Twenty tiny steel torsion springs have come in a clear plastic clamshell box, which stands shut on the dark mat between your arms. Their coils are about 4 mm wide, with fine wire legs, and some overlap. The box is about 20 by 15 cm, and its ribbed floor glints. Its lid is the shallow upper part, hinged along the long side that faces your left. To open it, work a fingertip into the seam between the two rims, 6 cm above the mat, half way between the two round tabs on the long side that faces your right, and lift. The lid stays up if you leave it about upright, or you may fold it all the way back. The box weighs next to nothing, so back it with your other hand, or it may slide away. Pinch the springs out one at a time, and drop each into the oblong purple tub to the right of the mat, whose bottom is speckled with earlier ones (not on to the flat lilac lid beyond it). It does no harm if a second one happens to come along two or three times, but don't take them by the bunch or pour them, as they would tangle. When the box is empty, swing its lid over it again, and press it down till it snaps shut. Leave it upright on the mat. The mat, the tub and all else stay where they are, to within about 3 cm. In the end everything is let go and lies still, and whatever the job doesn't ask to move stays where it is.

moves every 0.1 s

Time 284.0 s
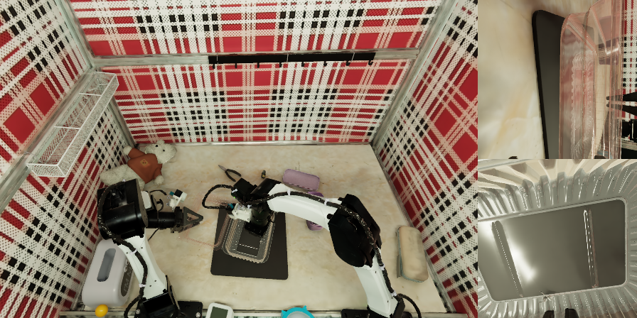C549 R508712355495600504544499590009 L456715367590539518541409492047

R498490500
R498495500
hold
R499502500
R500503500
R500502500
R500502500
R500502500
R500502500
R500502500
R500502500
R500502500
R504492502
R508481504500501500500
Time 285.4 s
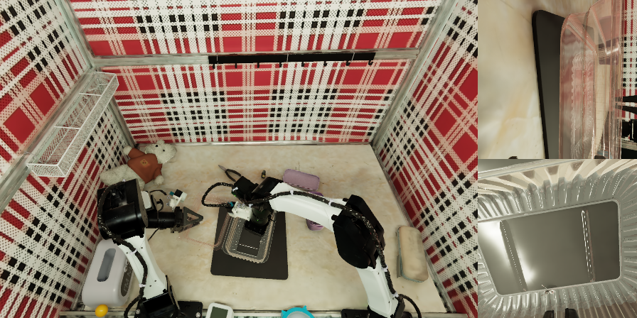C549 R508709355493600505544498590009 L456715367590539518541409492047

R520468511501503501500
R531458516502504503500
R542465522502505503500
R546477522502504503500
R546496517500502501500
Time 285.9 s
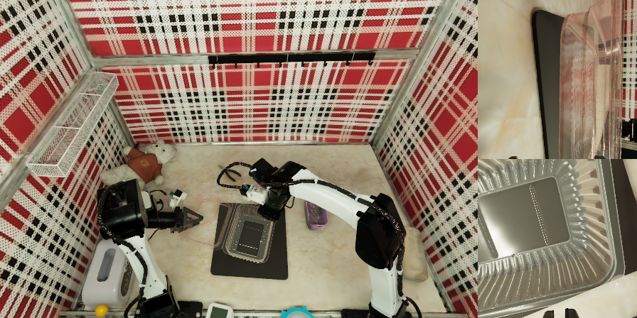C549 R520698362490599510552497585009 L456715367590539518541409492047

R544507514499501500500
R541508517500500502500
R538503520502500504500
R538499521503500505500
R537499521503500505500
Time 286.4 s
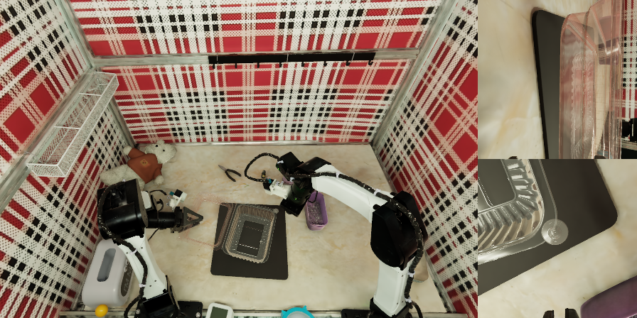C549 R538700368490599509558498582009 L456715367590539518541409492047

R537501520503500504500
R537502519502500504500
R537502519502500504500
R537502519502500504500
R533508516503500504500
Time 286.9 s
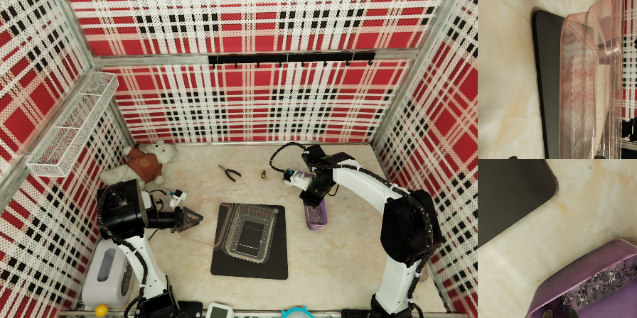C549 R553701375488599511562499578009 L456715367590539518541409492047

R526514512502499503500
R519517508502498503500
R513514508502498503500
R510513507502498503500
R507514505501498502500
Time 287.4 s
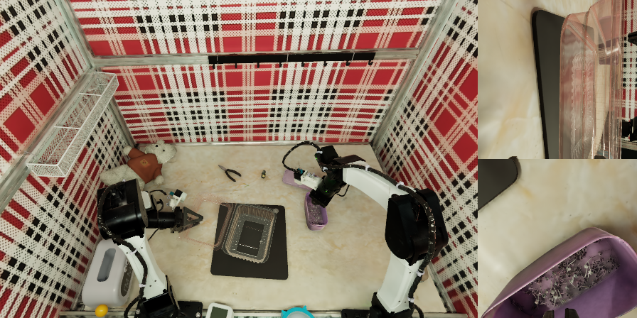C549 R562705379486598514564498576009 L456715367590539518541409492047

R504515502
R503517500
R503518499499499501500
R504519499
R504519499
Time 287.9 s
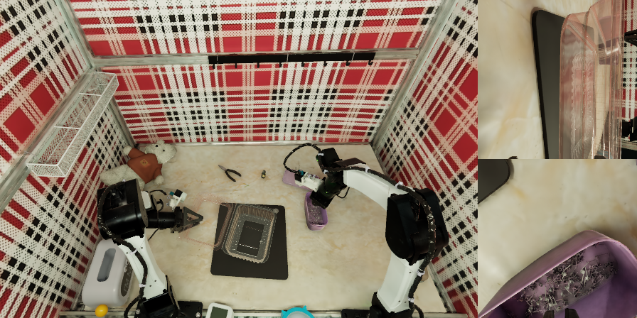C549 R562708380485598516564497577009 L456715367590539518541409492047

R503518500
R503516499498499501514
R503515498498499501509
R503515497497499501500
R503514497497499501500
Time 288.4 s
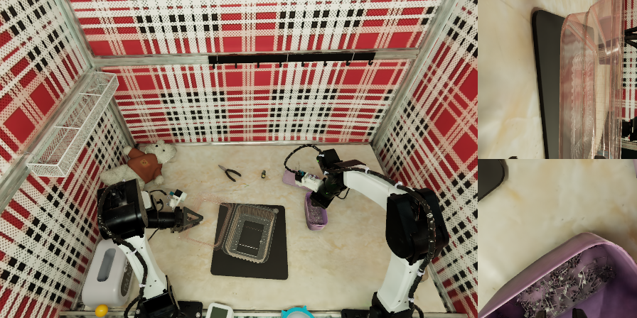C549 R563709381484597518565496576018 L456715367590539518541409492047

R502513497497499501500
R503513496497499500500
R502511496497499500500
R501508497
R500503499
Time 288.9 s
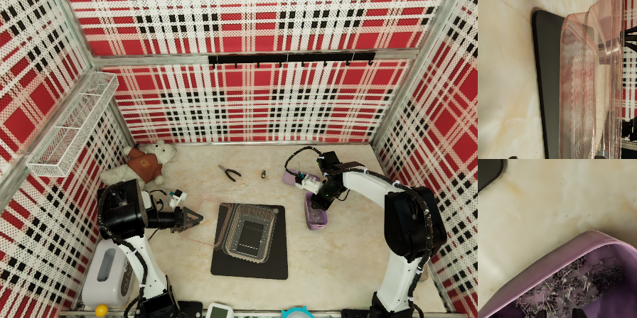C549 R563712380484598515564499577018 L456715367590539518541409492047

hold
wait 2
R498489499499504499500
R495478497499507499500
R487470494499514498500
R481464493500520498500
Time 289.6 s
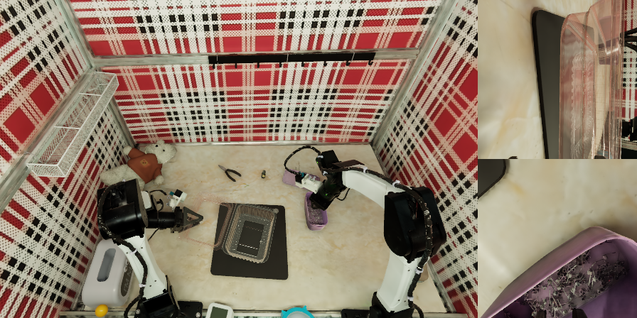C549 R561710379485598513569501573018 L456715367590539518541409492047

R474468488500525497500
R472473486501528497500
R473478486502530496500
R474481488502532496500
R475481490503533497500
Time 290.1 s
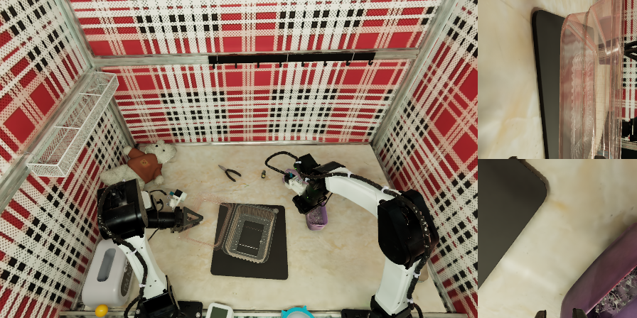C549 R548707371493599512586499552018 L456715367590539518541409492047

R474481491503533497500
R474484491503533497500
R474487490502533496500
R475492488501533495500
R476495487500533495500
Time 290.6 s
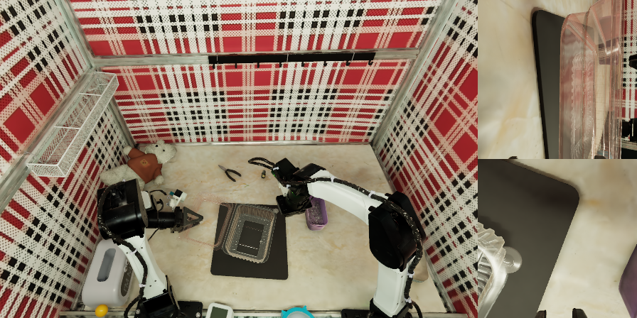C549 R535704366500599513598497521018 L456715367590539518541409492047

R477495486500533494500
R477494486500532495500
R477493486501532494500
R477493485501532494500
R477493485501532494500
